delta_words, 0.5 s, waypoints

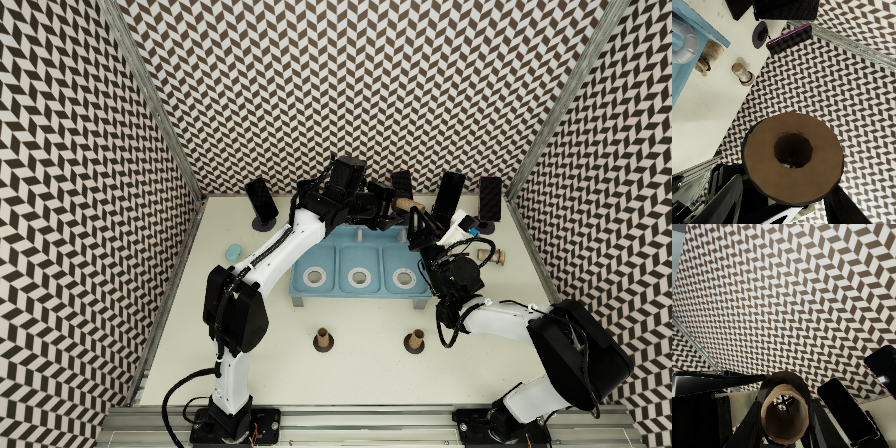R 191 590 512, -25 -33 91, 63 65 41, 29. L 150 587 528, 87 39 29, 21 -84 50, 55. Camera 892, -1 78 63, 100 1 0

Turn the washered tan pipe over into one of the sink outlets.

R right 0 tipaway 0 close 20 L right 17 down 2 away 8 tipaway 1 cw 1 tipright 1 close 1
